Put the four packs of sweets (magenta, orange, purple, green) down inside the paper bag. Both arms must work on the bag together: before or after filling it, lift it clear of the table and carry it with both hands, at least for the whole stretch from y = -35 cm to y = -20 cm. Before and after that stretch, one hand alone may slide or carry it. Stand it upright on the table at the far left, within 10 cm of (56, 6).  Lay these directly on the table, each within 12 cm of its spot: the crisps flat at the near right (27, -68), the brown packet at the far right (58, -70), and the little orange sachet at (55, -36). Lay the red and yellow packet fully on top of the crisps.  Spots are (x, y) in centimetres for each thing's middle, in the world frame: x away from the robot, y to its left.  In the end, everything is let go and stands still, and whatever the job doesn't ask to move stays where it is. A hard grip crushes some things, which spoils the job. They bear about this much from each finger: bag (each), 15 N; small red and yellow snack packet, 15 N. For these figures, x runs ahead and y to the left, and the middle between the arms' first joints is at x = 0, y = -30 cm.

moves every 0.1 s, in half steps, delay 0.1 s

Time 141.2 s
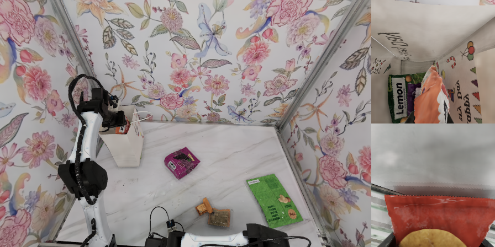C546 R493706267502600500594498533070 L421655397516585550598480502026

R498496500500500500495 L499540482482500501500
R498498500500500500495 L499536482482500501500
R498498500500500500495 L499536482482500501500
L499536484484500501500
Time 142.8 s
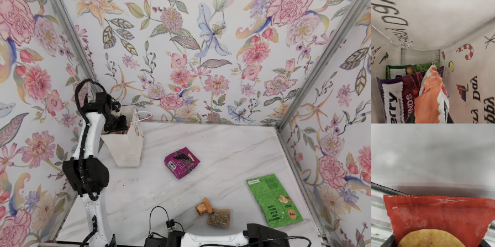C546 R493706267502600500594498533068 L420662395515590541598482504026

L502486500
L502486500
L502488498
L502496500
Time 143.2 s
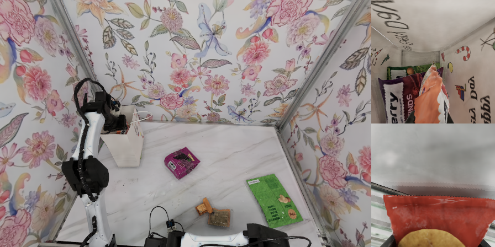C546 R493706267502600500594498533068 L420660395515589543598482503026

hold
hold
hold
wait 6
R500486500 L500504500498502498516
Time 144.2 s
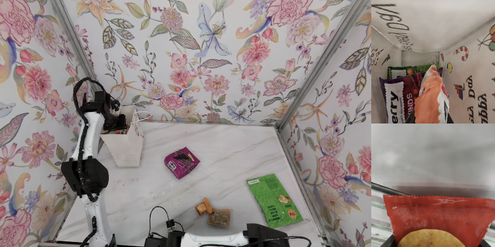C546 R493706267502600500594498533068 L420660395515589544598482504026

R500472500 L500502500498502498516
R500448500 L501458496510498500510
R502428500 L500422490520496500500
R529426513 L499404484525494504500
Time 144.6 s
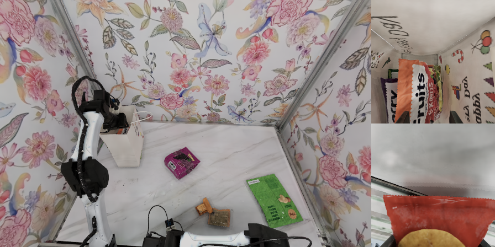C546 R492701267502600499594498533068 L421657395515587546598481503041

R556428527498500498500 L499386482532494509500
R580432537 L499388482532494511500
R568454529 L494434489520494509500
R573468524497498494500 L494448491515494514500
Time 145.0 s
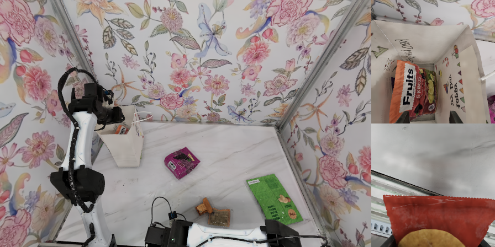C546 R498691273501600499595499531068 L421637392512578561599483502041

R576478525495496493500 L494452489513494518500
R589474531495496493500 L493436481516494522500
R572474526495498497500 L493434481515496518500
R571474522494496499500 L489424472520496519500
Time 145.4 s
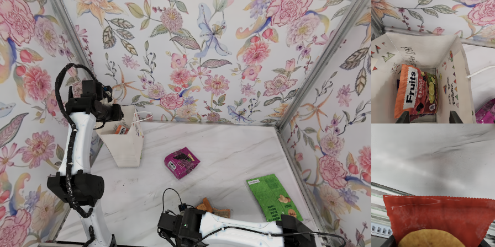C546 R508688278505600498595496531068 L421631391507575566599488503041

R575480521494496499500 L489424461518496521500
R588482525492496499500 L491424451516498524500
R570484518494496499500 L493442463514498520500
R570484516494494501500 L511476468503504520539
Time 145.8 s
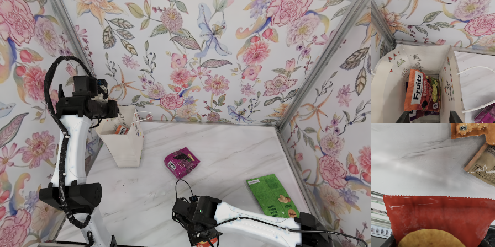C546 R519686284506600496595496530068 L422618384502568573600495502041

R572488518494494501500 L530508474495510519539
R587490523492494501500 L544526476489516520521
R570490516494496501500 L533522482491512518500
R567490512494494503500 L535524482491514518500
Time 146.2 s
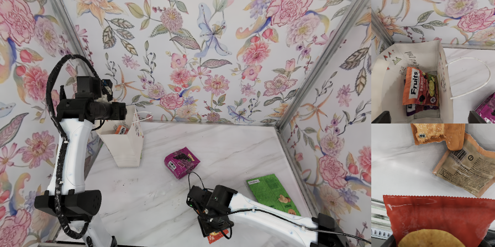C546 R530684290505600495596496529068 L429619381503570571600501495079

R569494512494492503500 L541534479489516518500
R585494519494494503500 L554550474483522519500
R565494513496494503500 L541540480486518515500
R565494511496492503500 L540542485486518515500
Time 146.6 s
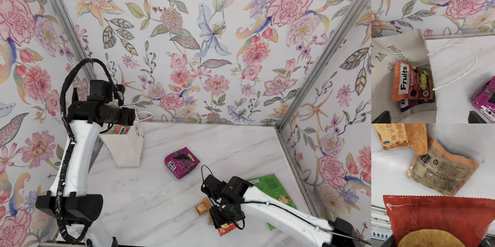C546 R540683295505600493596498529068 L438625378507574566599505484079

R568496514496492503500 L540550483484518515500
R583496522496494503500 L551564481480522516500
R563496513496494503500 L540552483484518513500
R561498512498490502500 L538552485486518515500
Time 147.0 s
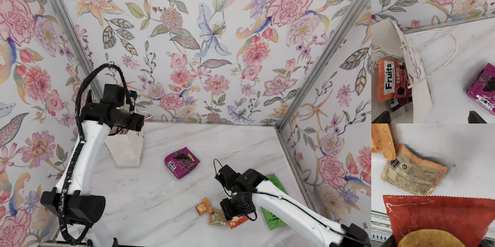C546 R551682300503600492596499527068 L447632376510579560596508473079

R565498513498490502500 L538560487484520515500
R581498522498492502500 L548572485480524516500
R563498513500494502500 L539554491486520513500
R559498512500490502500 L540564495484520513500
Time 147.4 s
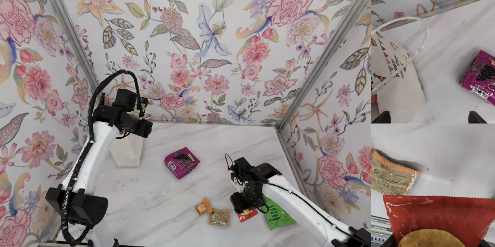C546 R562682305503600492596499527068 L454637373513583554592510463079

R560496516503490504500 L542580497480522514500
R574496526503492506500 L552596497476526514500
R556496518503494504500 L542584499480522512500
R551496525505490503500 L544582498479522510500
